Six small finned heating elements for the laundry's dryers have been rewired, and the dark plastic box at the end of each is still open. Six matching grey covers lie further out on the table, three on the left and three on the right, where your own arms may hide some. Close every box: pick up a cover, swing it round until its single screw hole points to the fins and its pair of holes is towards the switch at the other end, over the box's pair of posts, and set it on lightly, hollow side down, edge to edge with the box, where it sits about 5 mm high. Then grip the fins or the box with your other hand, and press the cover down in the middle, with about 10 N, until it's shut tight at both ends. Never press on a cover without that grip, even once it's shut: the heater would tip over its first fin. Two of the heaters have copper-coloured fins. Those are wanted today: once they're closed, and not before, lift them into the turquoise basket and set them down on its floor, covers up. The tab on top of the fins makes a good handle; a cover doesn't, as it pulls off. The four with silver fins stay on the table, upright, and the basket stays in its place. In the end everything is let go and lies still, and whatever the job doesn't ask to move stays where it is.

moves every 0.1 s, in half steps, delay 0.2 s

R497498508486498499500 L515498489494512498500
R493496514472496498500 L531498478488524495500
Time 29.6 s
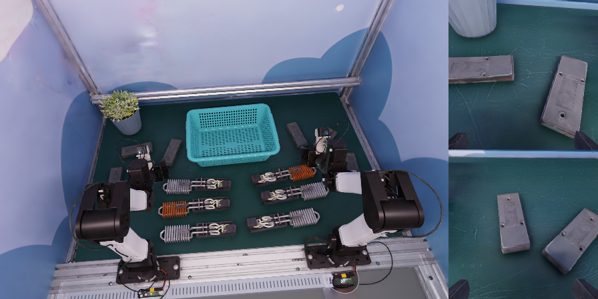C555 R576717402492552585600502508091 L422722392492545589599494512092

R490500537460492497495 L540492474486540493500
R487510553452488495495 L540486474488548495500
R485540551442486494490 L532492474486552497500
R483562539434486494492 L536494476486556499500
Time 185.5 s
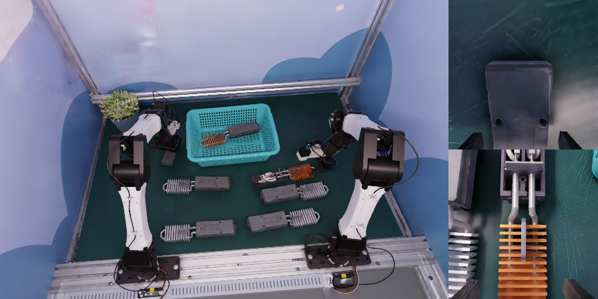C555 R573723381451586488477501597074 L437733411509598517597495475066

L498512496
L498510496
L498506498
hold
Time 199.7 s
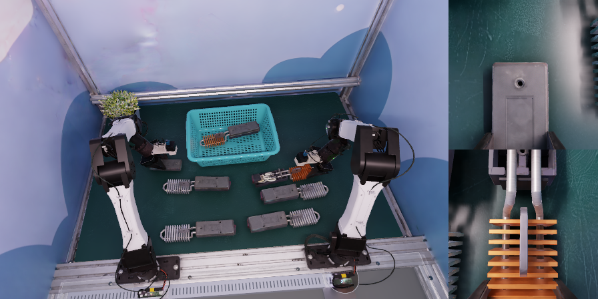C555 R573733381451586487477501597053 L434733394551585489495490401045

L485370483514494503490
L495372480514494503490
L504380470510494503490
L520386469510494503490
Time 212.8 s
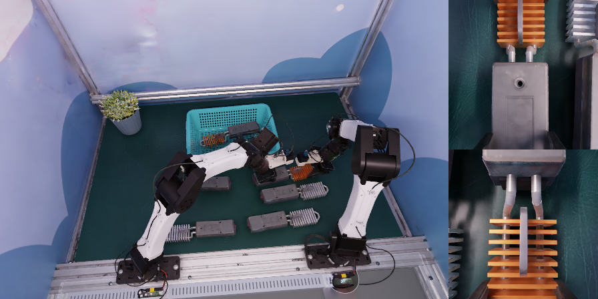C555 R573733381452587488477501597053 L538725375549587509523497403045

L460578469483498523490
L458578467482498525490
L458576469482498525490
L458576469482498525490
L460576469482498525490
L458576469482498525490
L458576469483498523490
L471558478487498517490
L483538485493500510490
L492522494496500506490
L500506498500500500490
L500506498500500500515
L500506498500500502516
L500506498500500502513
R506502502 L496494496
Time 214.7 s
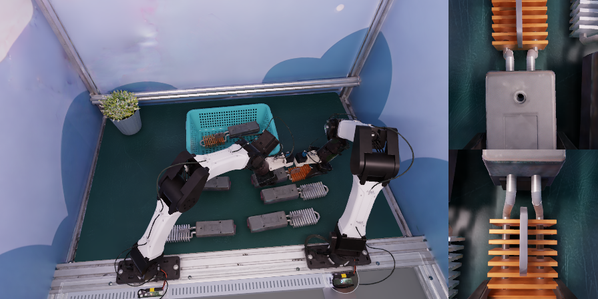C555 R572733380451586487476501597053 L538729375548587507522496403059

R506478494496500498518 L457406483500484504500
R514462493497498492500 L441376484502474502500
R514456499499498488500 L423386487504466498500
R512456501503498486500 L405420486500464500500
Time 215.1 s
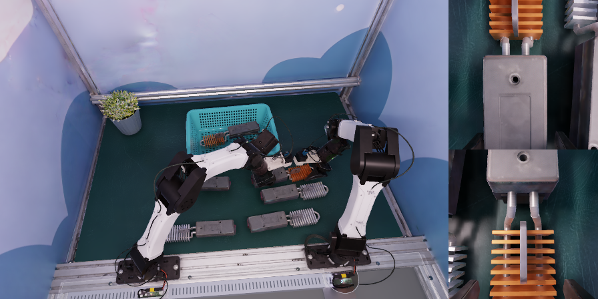C555 R569731380446583485477502597074 L535724373545589507525495403059

R508466499503498486500 L399462486496464504500
R502470496503498484487 L396488501494464506500
R498470496503498484487 L399494510496464504500
R496470500503498484492 L409490512498468502500
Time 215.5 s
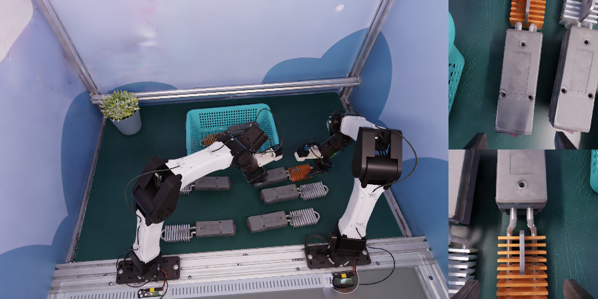C555 R569724380445582486477501597074 L526712370546588513536496407059

R500472502503500484500 L427484513500474498500
R502482502503500484460 L445484513502478498500
R502490500503500482460 L455488511502480498500
R502494500503500482478 L461492508502482498500
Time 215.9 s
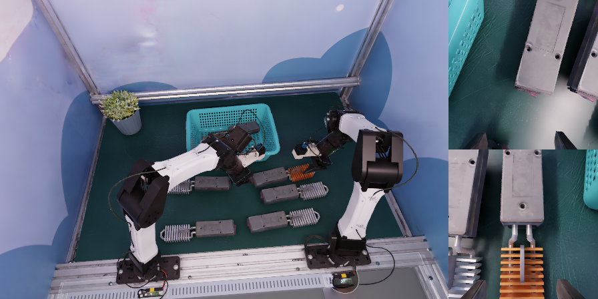C555 R565719379445582486476500597053 L511714370540590516550493413059

R504498502503502482500 L465490510502484498500
R508500503503502484500 L467488510504486496500
R510502503503502484500 L471486512504486496500
R510504503503502484500 L471488510504486498500
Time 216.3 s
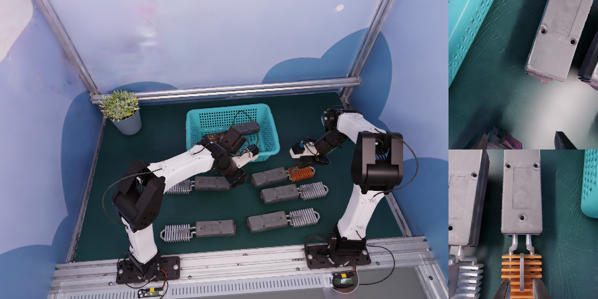C555 R563717378445583486477501597022 L506716369538591517555492417059

R508504501503500484500 L473486510504486498500
R510504501503500484500 L475486510504488498500
R512506503503500484500 L479484509504490496500
R516508503503500484500 L483482511504492496500
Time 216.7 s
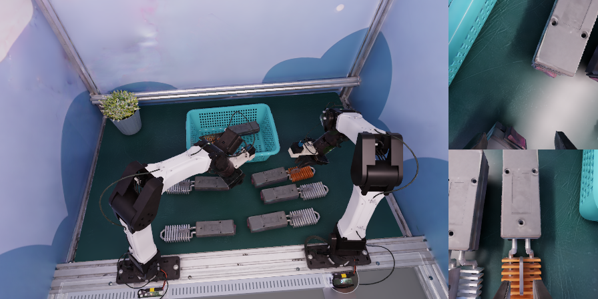C555 R562716378445582487477501597022 L504717369537591518557492419059

R516508503503500484500 L485482509504492496500
R516508503503500484500 L487480509504494496500
R516508503503500482500 L487480509504494498500
R518510503505500484500 L488480507504494498500
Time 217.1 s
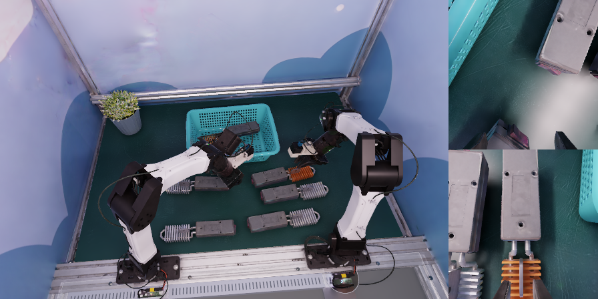C555 R561715378445582486478501597022 L503717370537591518558492419059

R518510503505498484500 L490484507504494498500
R516510503503498488500 L492490503
R512510503501500492500 L494500500
R506508502 L496504500
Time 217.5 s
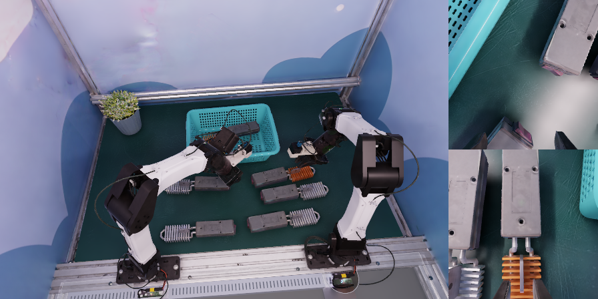C555 R562715378449585488478501597022 L502714371538590521560493420059

R502506502 L498504498
hold
hold
hold
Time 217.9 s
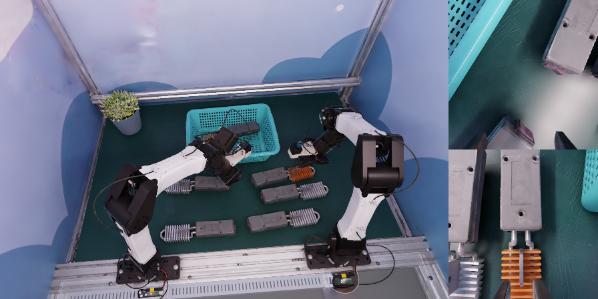C555 R564716379451587488478501597022 L501714371538590521561493421059

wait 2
R494516502502498502500
R490528503502496502500
R490528503
R490528505
R492528503
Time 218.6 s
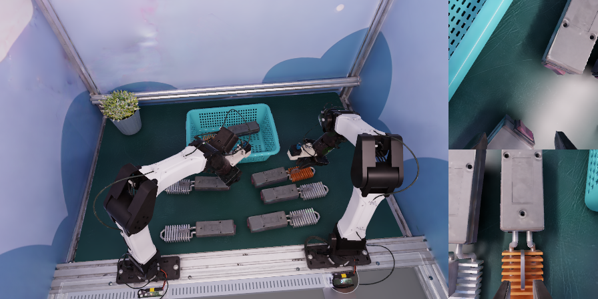C555 R563718378452587488477500597022 L501714371538590521561493421059

R494528500
R494526500
R496524502
R496524504498500502500
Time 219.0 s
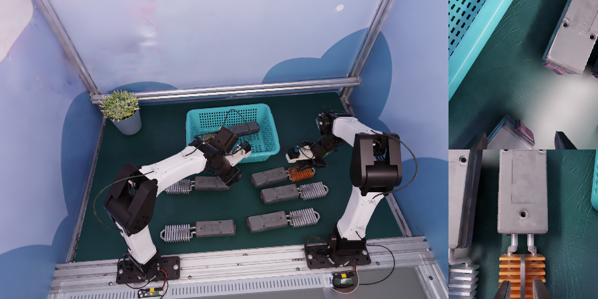C555 R563722378452587488476500597022 L501714371538590521561493421059

R496524502
R496522500
R496516500
R496510502
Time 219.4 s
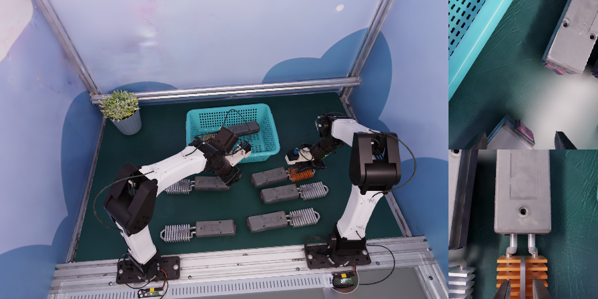C555 R563725378452587488476500597022 L501714371538590521561493421059

R496508502
R496506500
R496506500
R496504500
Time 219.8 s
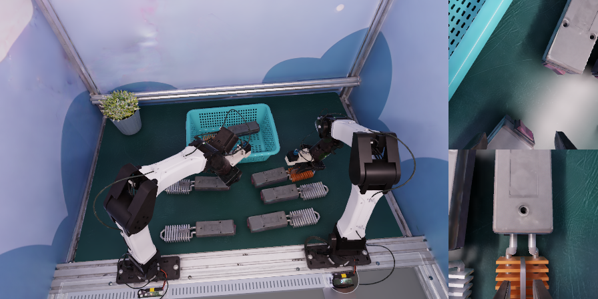C555 R563726378452587488476500597022 L501714371538590521561493421059

R496502500
hold
hold
hold
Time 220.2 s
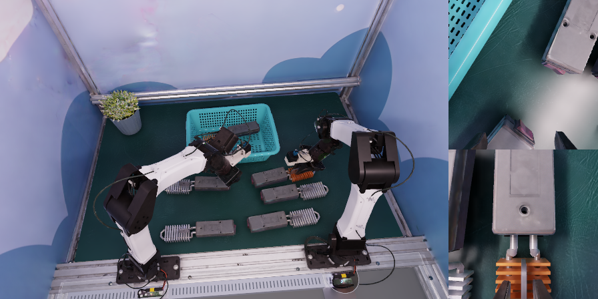C555 R562727378452587487476501597022 L501714371538590521561493421059

hold
R500498500500500500479
R500498500500500500479
R500500500500500500493
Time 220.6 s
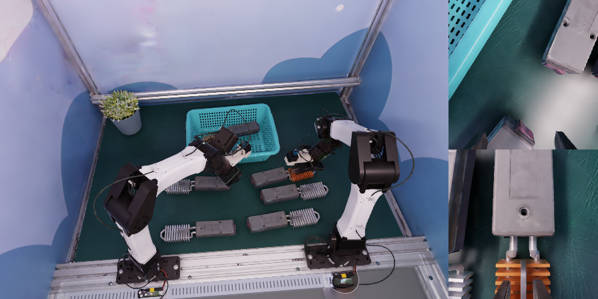C555 R562727378451586487476501597015 L501714371538590521561493421059

hold
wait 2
R501478492496498500496 L472492492500496500500
R499458484494498500496 L445482484500490500500
R499446480492498499496 L435474482500488500500
